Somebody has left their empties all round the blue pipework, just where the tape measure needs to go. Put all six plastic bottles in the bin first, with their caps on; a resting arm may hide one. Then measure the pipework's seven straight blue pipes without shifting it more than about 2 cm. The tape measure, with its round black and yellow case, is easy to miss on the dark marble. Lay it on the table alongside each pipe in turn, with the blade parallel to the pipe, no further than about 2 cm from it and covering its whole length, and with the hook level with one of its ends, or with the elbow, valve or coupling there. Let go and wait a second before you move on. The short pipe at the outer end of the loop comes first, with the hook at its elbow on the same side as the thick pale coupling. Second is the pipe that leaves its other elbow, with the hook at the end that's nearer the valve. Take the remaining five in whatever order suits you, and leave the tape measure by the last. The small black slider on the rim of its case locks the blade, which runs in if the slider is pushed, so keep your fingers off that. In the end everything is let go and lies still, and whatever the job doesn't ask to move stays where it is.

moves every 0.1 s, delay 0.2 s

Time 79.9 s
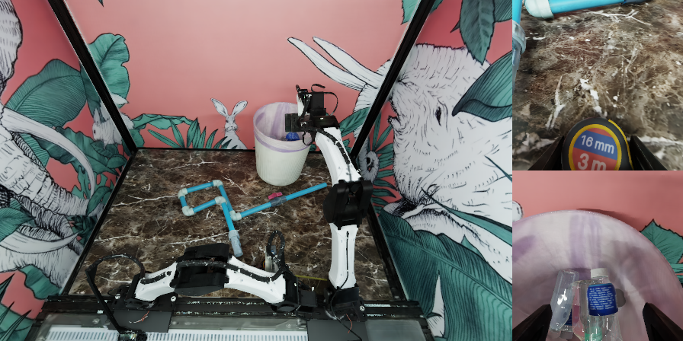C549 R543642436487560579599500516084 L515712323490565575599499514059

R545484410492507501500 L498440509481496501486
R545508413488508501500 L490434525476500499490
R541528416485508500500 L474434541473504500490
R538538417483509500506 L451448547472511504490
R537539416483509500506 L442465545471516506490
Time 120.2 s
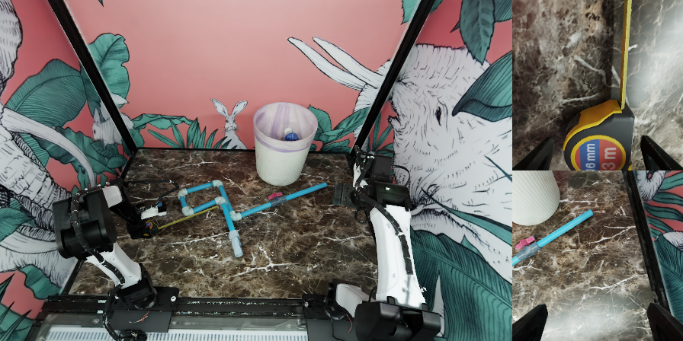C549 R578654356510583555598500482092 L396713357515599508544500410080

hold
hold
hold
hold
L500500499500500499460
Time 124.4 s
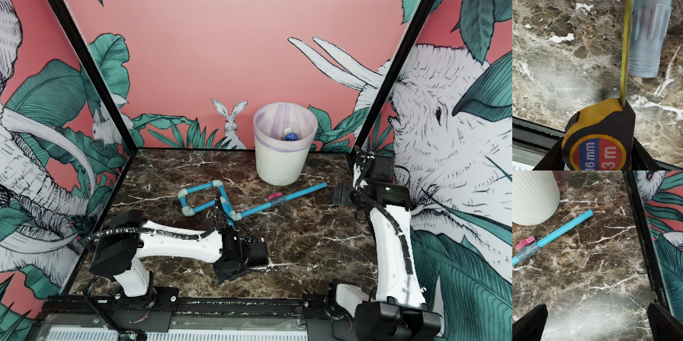C549 R578654356510583555598500482092 L483701313494599513594502534054

L499497501
L499497500
L499497499
L499497499
L499497500
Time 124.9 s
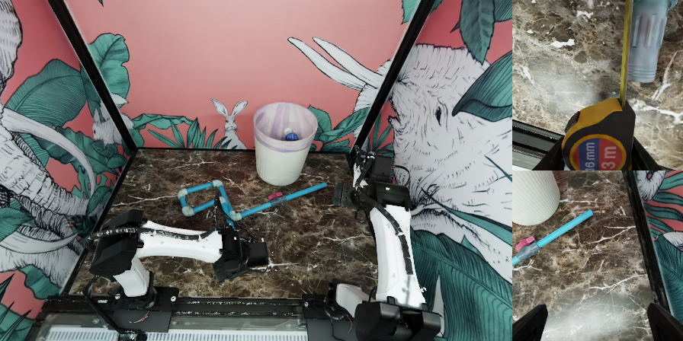C549 R578654356510583555598500482092 L483701313493599515594501535054

hold
hold
hold
hold
L505507499500501498490
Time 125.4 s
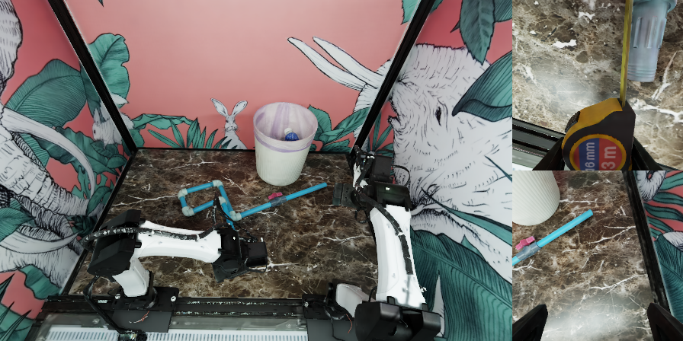C549 R578654356510583555598500482092 L482700313494599515594501535054

L508514499501501496490
L507524499501501497490
L505531500
L505530502500500500490
L505529503
L504523503
L502520502500500501490
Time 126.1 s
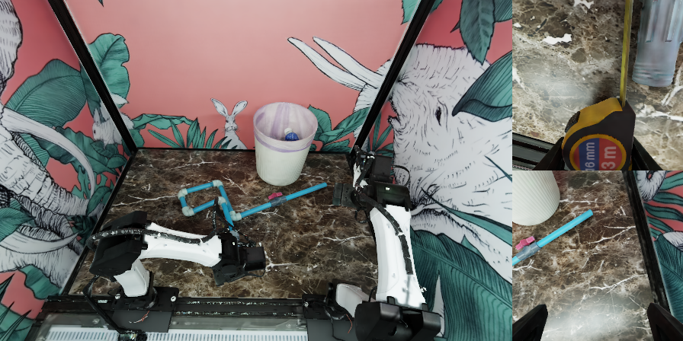C549 R578654356510583555598500482092 L483709313495599515594500535054

L501515501
L501512501
L500510501
L500509501
L499509501
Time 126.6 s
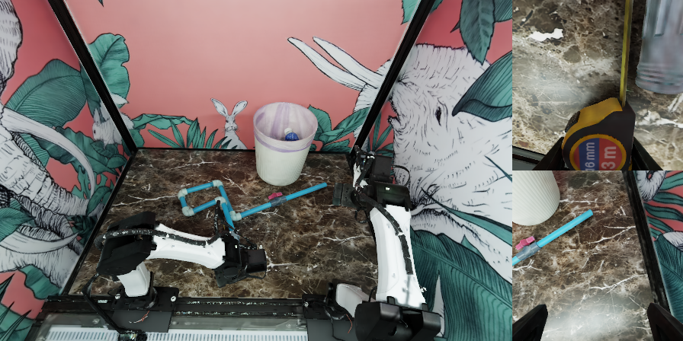C549 R578654356510583555598500482092 L483711313495599515594499535054

L499509501
L499508501
L500505501
hold
hold
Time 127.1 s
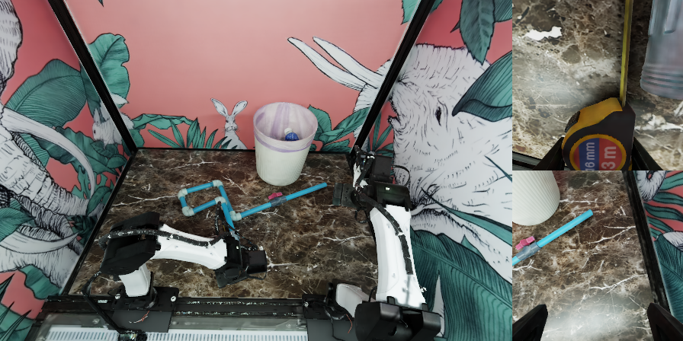C549 R578654356510583555598500482092 L483713313494599515594501535054

hold
hold
hold
L499500500500500500526
L499499500500500500526
L499500500500500500520
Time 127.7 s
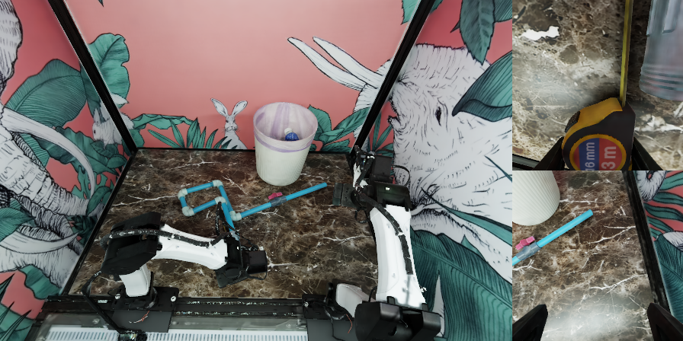C549 R578654356510583555598500482092 L483713313494599515594500535069

hold
hold
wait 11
R488507492498500503500 L490484497499501504500
R477514485495501505500 L478470494498501509500
R455525475492496507500 L481447495497505506500
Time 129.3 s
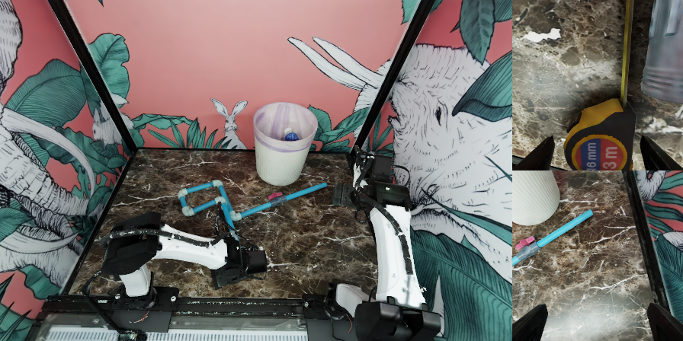C549 R577654356510583554598500482092 L481712313492599515594503534079

R442533468490492507500 L491430498497509500500
R434538465489489506500 L481427508497513496500
R433538465489488505500 L465434517497515494500
R433538466489487503500 L445448526499515496500
R433538467489487501500 L439457529500516495500
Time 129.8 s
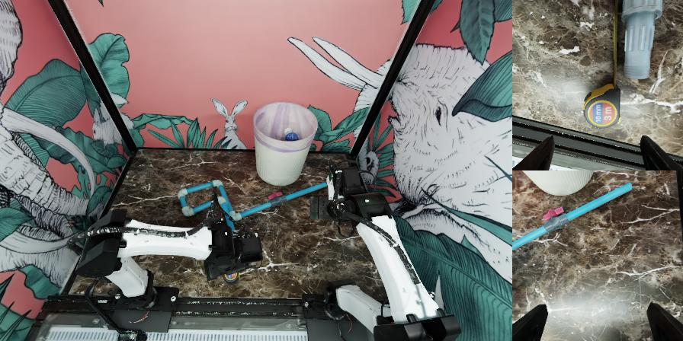C549 R550666345492589545600507505092 L475687318501599515596495526079

R432539469491489499494 L436467531503516497505
R431539471492490498494 L438471532505515497505
R432540470494493496493 L442471535509513498506
R433540471495496495500 L444471537512511499500
R434538470498499494495 L446470540516511502505
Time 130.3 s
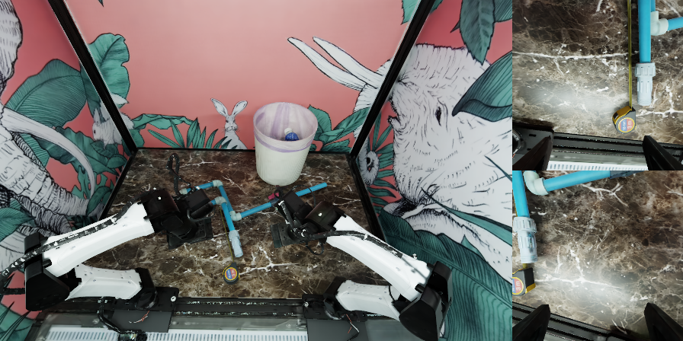C549 R522680332486595529595505529085 L450673333510597522597486522085

R435537470499501494500 L447466544519511504500
R435532473501503495500 L448462547521512507505
R435528475503504495500 L448457552523512510500
R448523481503505496500 L451458550522512512500
R460519485503504497500 L453460549520512514500
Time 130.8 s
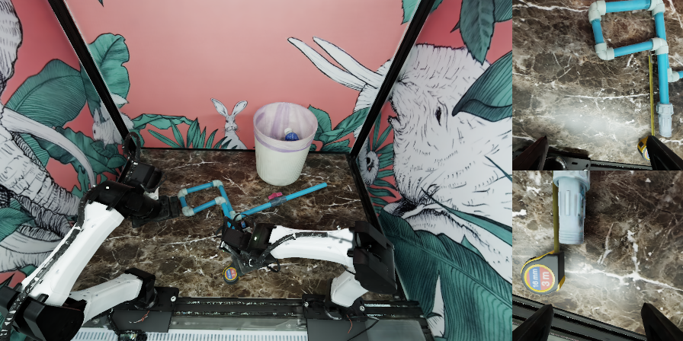C549 R495697317496597523593495538081 L423664348502592538597489522092

R482509494503504498500 L463466541517511513500
R495502500503504498500 L472470536514510511500
R502498504503503498500 L486475527512509507500
R504498503502502497500 L495478523511507504500
R504499503502501497500 L501481519510505502500
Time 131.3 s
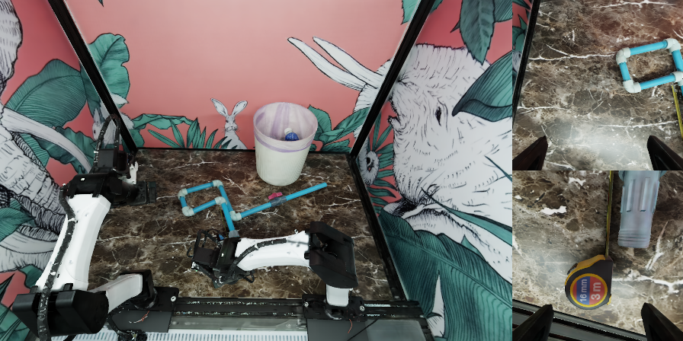C549 R484702314497597524593494535081 L407657358493587548599500515092

R505499502502501497500 L502482517510504501500
R506501502502501497500 L502482517509503500500
R506502501501501497500 L502482517509502500500
R504502500 L501484515508501500500
R502501499 L501489510506501500500
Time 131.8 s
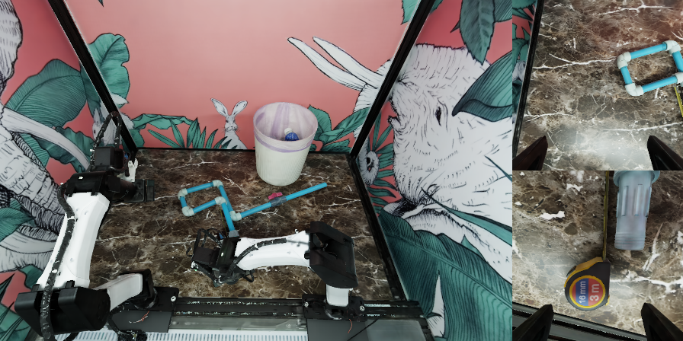C549 R485702314499597526594492534081 L407655360493585552599501511092

L501496505
L501498502
hold
hold
hold
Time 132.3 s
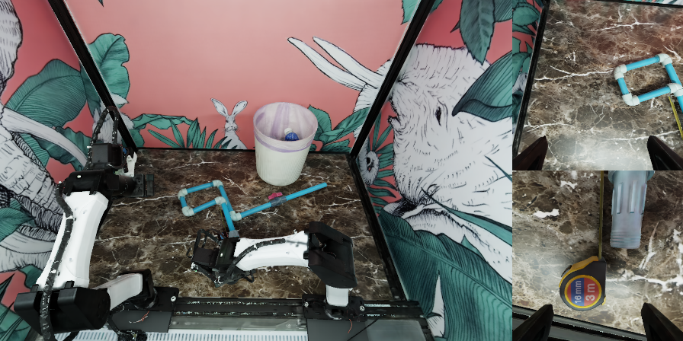C549 R485702314500597526594491534081 L407653363494583556599500511092

R491508499500501503500
R483517497499503506500
R486526497499503505500
R493532498499502503500
R502529498499501500500
R505524498
R503515498
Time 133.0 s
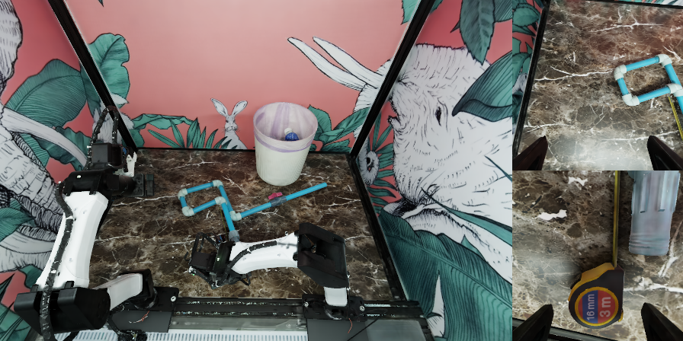C549 R482710314498597526595493532081 L407653363494583556599500511092

R502510498
R503507498
R504507498
R505507498
R505507498
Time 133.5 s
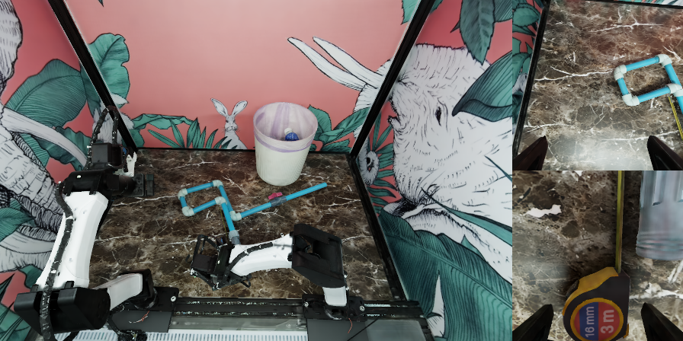C549 R482712314497596526595494531081 L407653363494583556599500511092

R504505498
R502503499
hold
hold
hold
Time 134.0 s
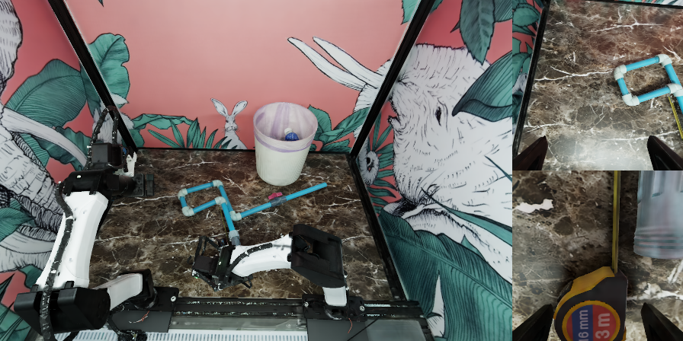C549 R483713314498597526595493531081 L407653363494583556599500511092

hold
R500500499499500499460
R500500500499500499460
R500500500500500499476
R501499500500500499484
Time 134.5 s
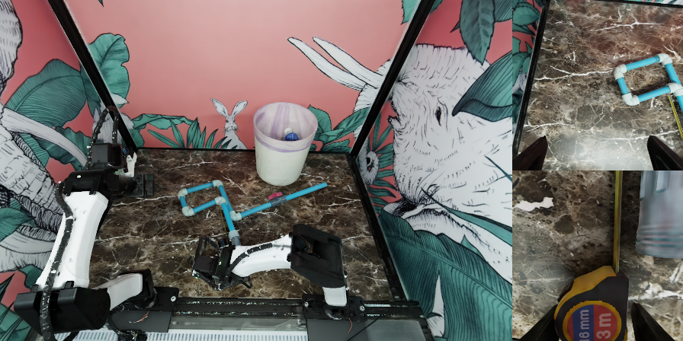C549 R483714313498597525595494531055 L407653362494583556599500511092

R501499500500500499484
R501500500500500499484
R499499499
R497499498500498499490
R499498497500497498490
R501498495500497497490
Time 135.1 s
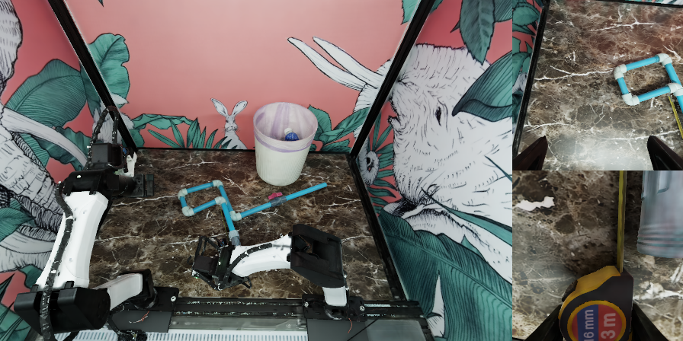C549 R483714313499597525595493531055 L407653362494583556599500511092

R503490494500497495490
R504481493500497494490
R493463494501491498490
R480448495502486504490
R490440506502475507490
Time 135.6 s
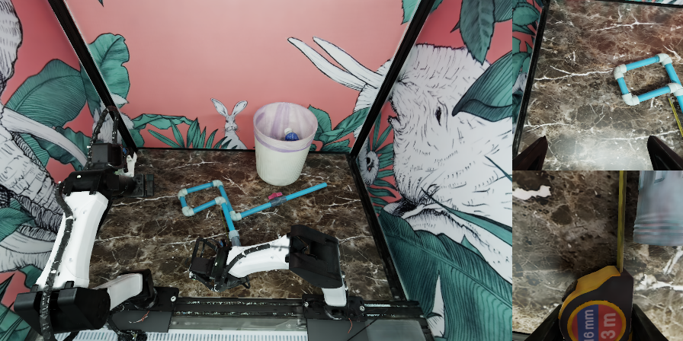C549 R483709311504597524593488535055 L407653362494583556599500511092

R505437516502467508490
R529446534500463507490
R545461548499463504490
R553478555500462501490
R551487554500460501490
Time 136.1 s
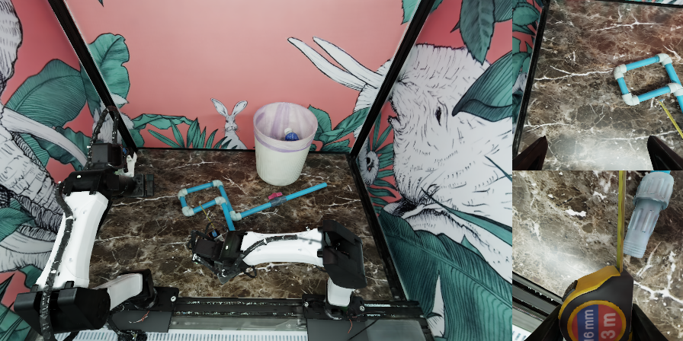C549 R491692322490597521577494563055 L407653362494583556599500511092

R547488550501456502490
R543487550503454504490
R542486547504452504490
R542487545505451504490
R543488544505452505490
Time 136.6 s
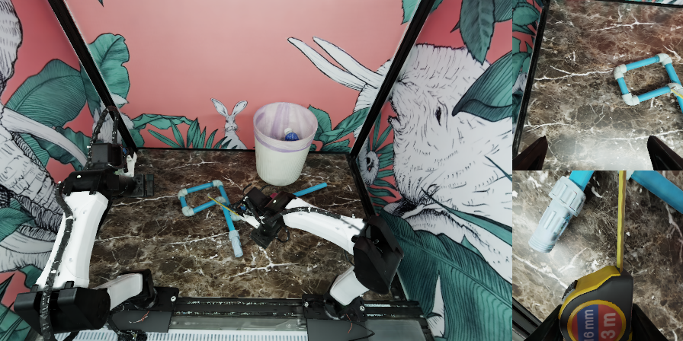C549 R516690345486598512548496588055 L407653362494583556599500511092

R542486547506453506490
R540486551506455509490
R539488551506455510490
R543491547505457509490
R546493544504458509490
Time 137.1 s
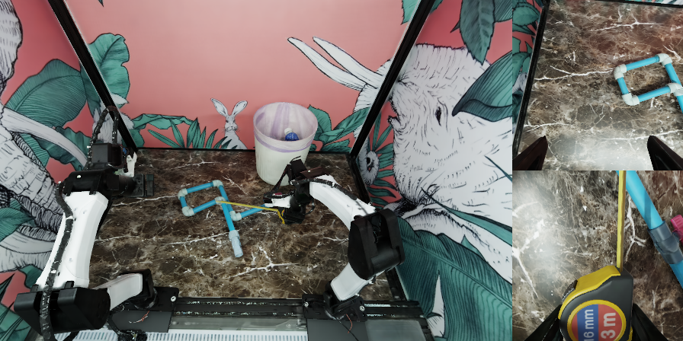C549 R537689364479598506512497599055 L407653362494583556599500511092

R541499551504460506490
R534506559504462503490
R514519548503468502490
R500530530500475501490
R493528504497483501490
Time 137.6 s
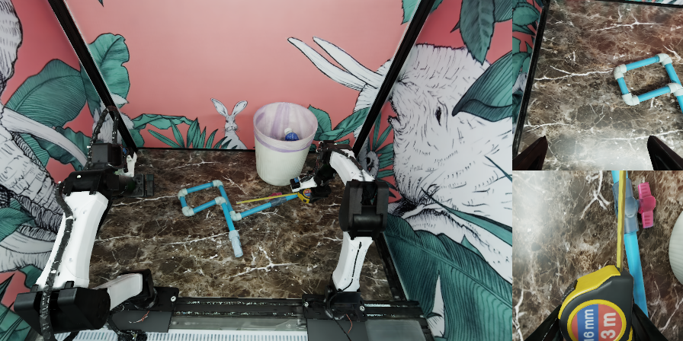C549 R557693390476597500474493596055 L407653362494583556599500511092

R494522495497489501490
R496508495500494501490
R497502496501496501490
R497499497501497501490
R497498498
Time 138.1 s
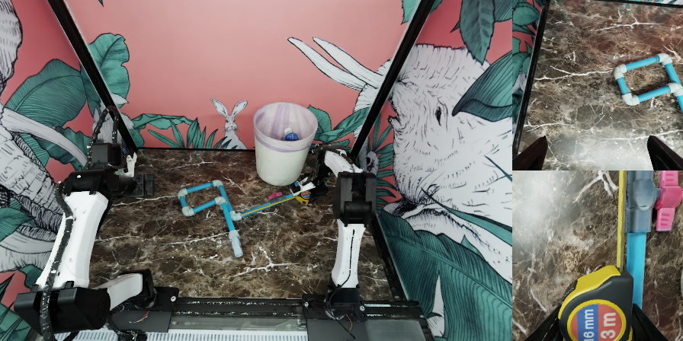C549 R556703390475597493461497592055 L407653362494583556599500511092

R497498497
R497498496
R498497497
R498495498
R498494500
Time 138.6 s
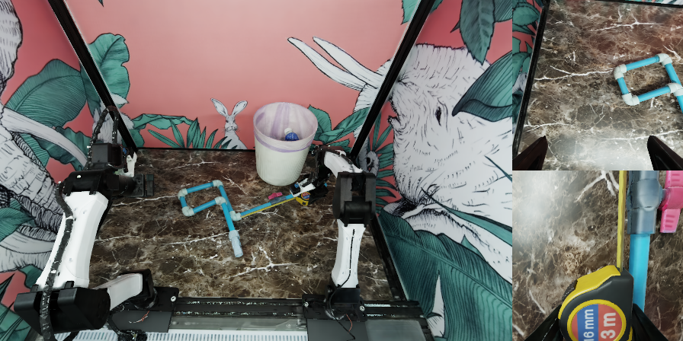C549 R556704389475597492460498592055 L407653362494583556599500511092

R498494500
R499494500
R499495500
R499495500
R499496500
hold
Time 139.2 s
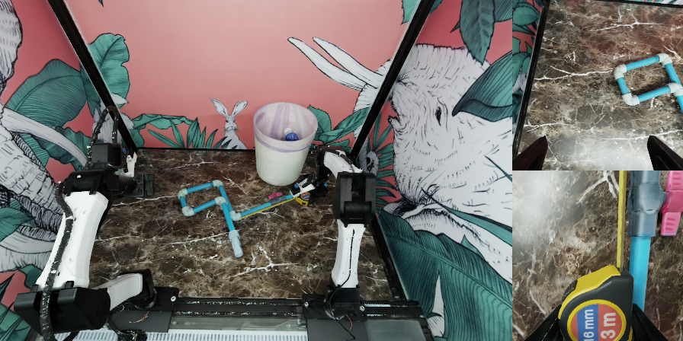C549 R555703390476597493459496591055 L407653362494583556599500511092

hold
hold
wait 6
R499510505503500501490
R498518510506501502490
R498526508505501502490
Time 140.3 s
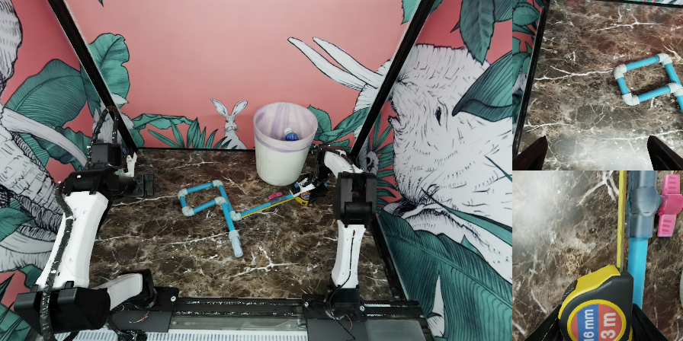C549 R555703389475596493459496591055 L407653362494583556599500511092

R499527508504500501490
R499522508503500501490
R500520507
R500518504
R500516502
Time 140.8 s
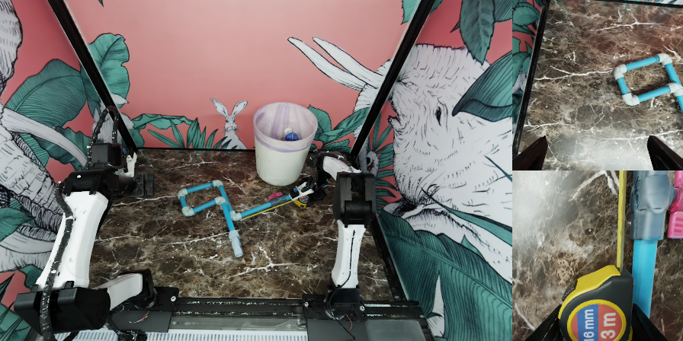C549 R554709390473596496459492591055 L407653362494583556599500511092

R500514502
R500514502
R501514501
R501513500
R501510499
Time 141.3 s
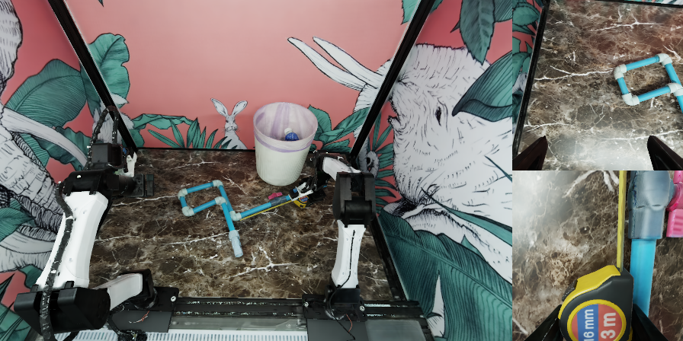C549 R554711391473596497459491591055 L407653362494583556599500511092

R500504500
hold
hold
hold
R500499500499500500514
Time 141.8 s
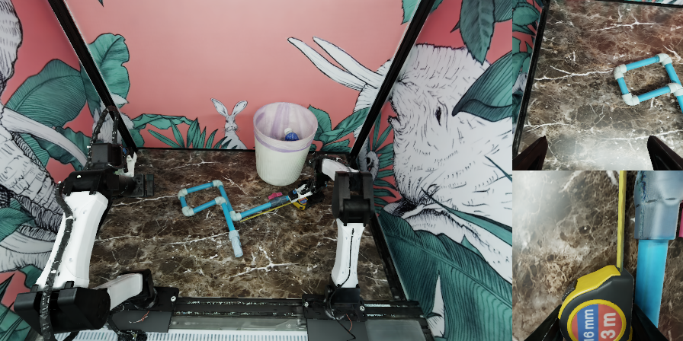C549 R554713391473596496459492591055 L407653362494583556599500511092

R500499500499500500512
R500499500499500500509
hold
hold
hold
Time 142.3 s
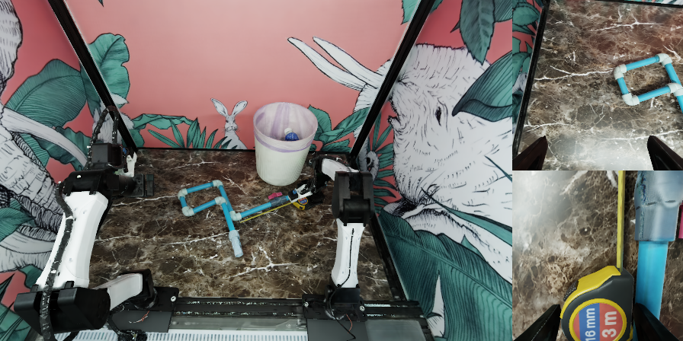C549 R554713391472596496460493591066 L407653362494583556599500511092

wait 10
R501497499
R501493498
R501490498
R501487498
R501484495498500499500
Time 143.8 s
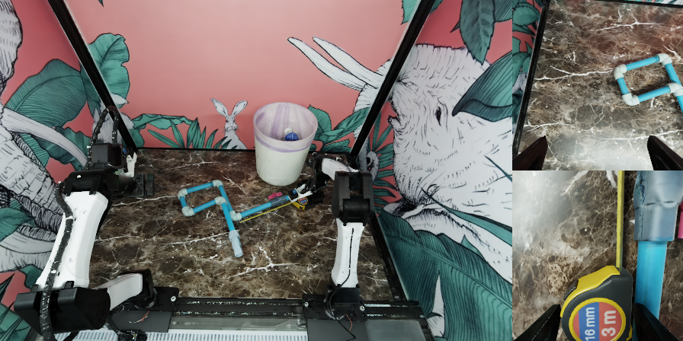C549 R554713391472596495460493591066 L407653362494583556599500511092

R501482492497500499500
R499473494498502500500
R498465498499504501500
R504450505505515501500
R510437510511526501500
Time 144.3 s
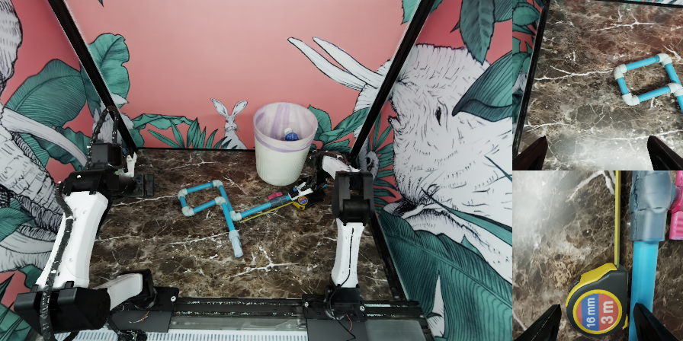C549 R554707391472596494461495592066 L407653362494583556599500511092

R515443498510543500500
R520453488508556499500
R519474482504564499500
R516488487503568498500
R513495494505570498500
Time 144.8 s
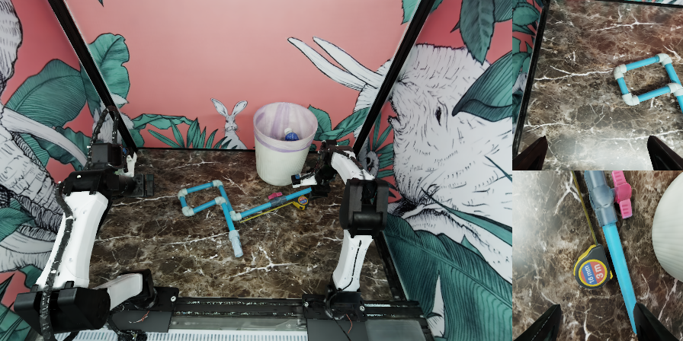C549 R558692387476596512504488599066 L407653362494583556599500511092

R513497497507572498500
R510495498511572500500
R511494499513573500500
R511495501515573501500
R511495503517573501500
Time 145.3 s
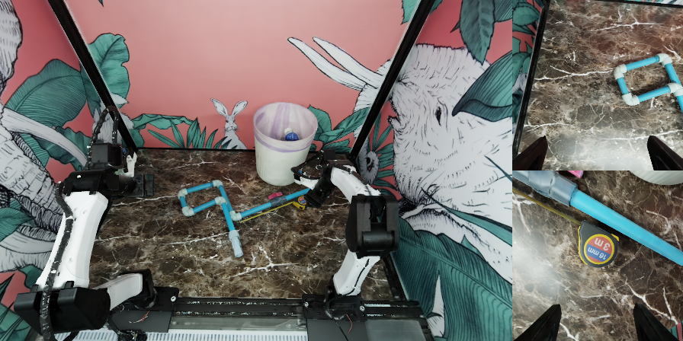C549 R561694380499597524579486560066 L407653362494583556599500511092

R510496507519573501500
R509495510521573500500
R508495514524572498505
R507498516525571497505
R505499520529569495500
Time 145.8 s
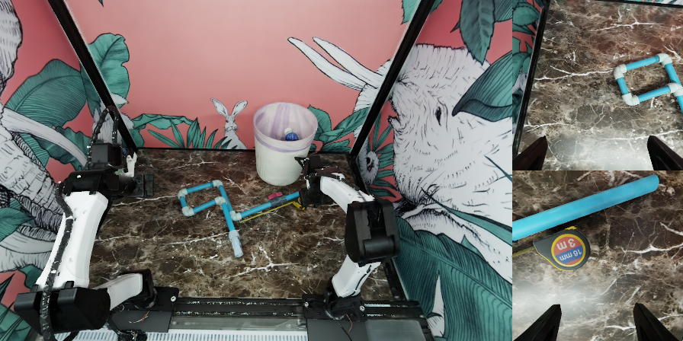C549 R561697379525593527596480482069 L407653362494583556599500511092

R505497521532567494500
R502498522533559493500
R501501521532553492500
R500502518527541492500
R500502515523531493500
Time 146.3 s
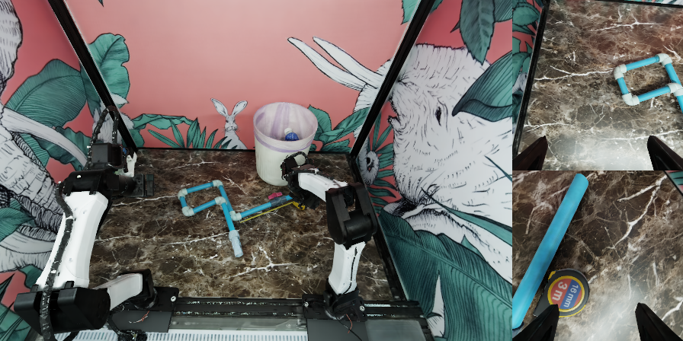C549 R558701386549584524564485425070 L407653362494583556599500511092

R504496509517520494500
R507490506513512495500
R508487505510507496500
R507488504508504496500
R506488504507503496500
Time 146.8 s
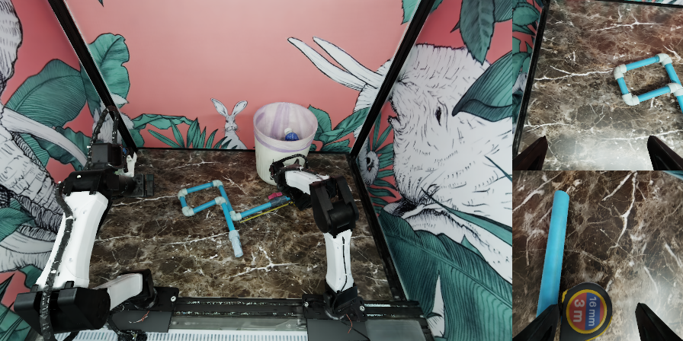C549 R556705389557579523543495410070 L407653362494583556599500511092

R506488504506502496500
R505489504505502496500
R503491503504501497500
R501493502503500499500
R500494502
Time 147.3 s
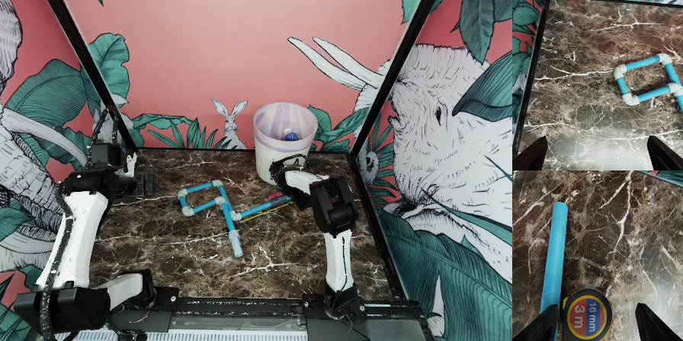C549 R558703389561575524540497409070 L407653362494583556599500511092

R499496501
R499496500
R499498500
hold
R499502499
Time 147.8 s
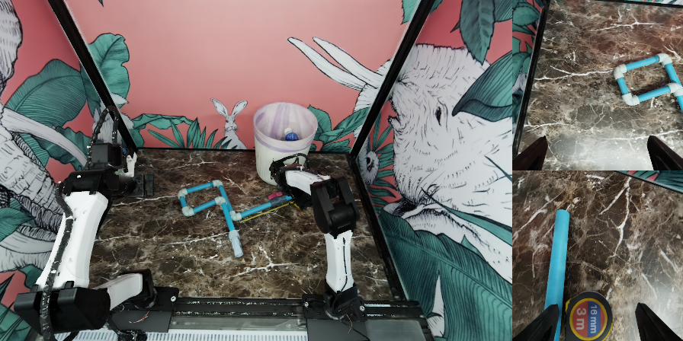C549 R558702390561575526540498408070 L407653362494583556599500511092

R500502499
R500502499
R500502499
R500502499
R500502499
R500502499
R500502499
R497507502501500502500
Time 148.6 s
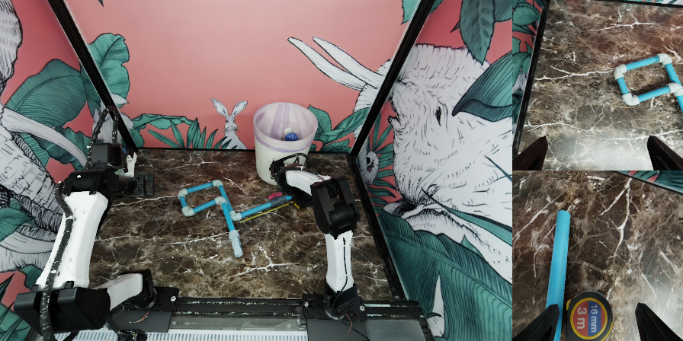C549 R558702390561575526541498409070 L407653362494583556599500511092

R494512505503499503500
R494517505503499503500
R494520504502499503500
R495522503
R496524502
R497526500498500501500
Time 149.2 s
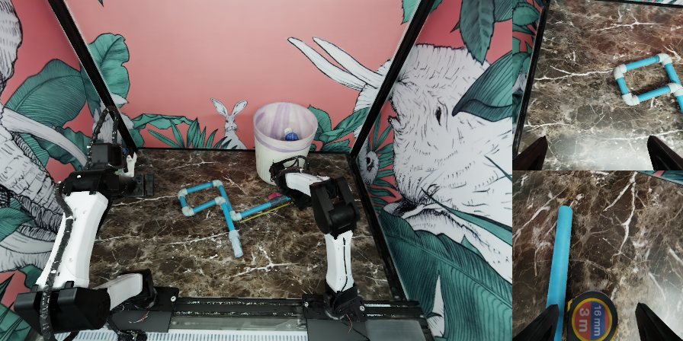C549 R557705391560575530541503409070 L407653362494583556599500511092

R498527498496500500500
R498526497496500500500
R499524496496500500500
R498519497496500500500
R498517498496500500500
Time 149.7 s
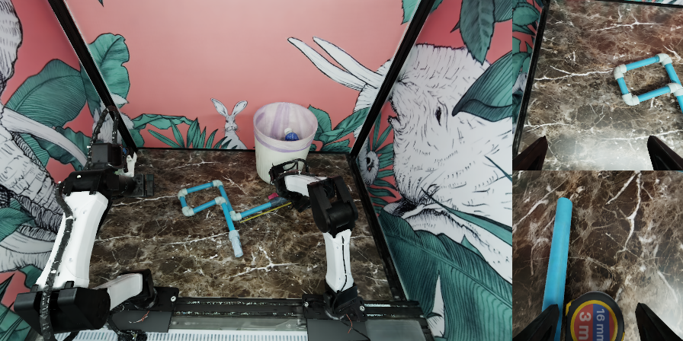C549 R557709391560575529541503409070 L407653362494583556599500511092

R498515498496500500500
R498514498497500501500
R498513498497500501500
R498514498497500501500
R499513498497500500500
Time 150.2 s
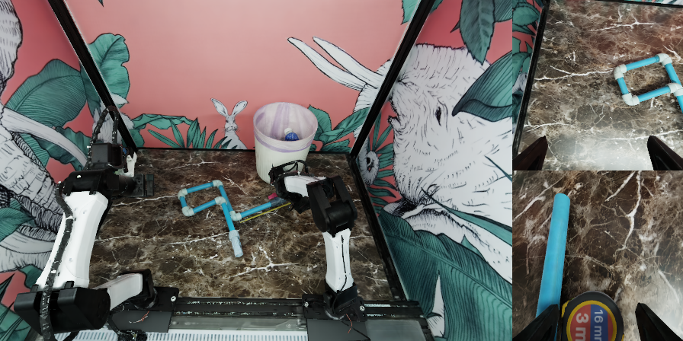C549 R557710391560575529542502409070 L407653362494583556599500511092

R499509499
R499503500
hold
hold
hold
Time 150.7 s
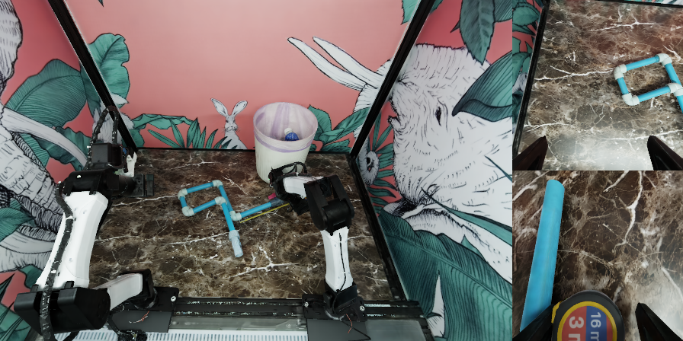C549 R557713390560575527542499409070 L407653362494583556599500511092

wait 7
R498499503500500501486
R497499505500500501486
R498499504500500500473
R501501501499500499481
R502502498499500498484
R503502498499500498484
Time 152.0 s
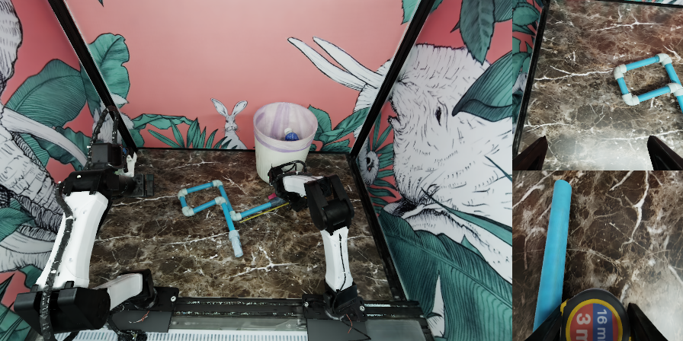C549 R556712392558576528542502409054 L407653362494583556599500511092

R503502498499500498485
R504494495497500498490
R506486491496500497490
R502469500504501501490
R497452511512502506490
R504440512522503512490
R512431509530504517490
R538440509528506515490
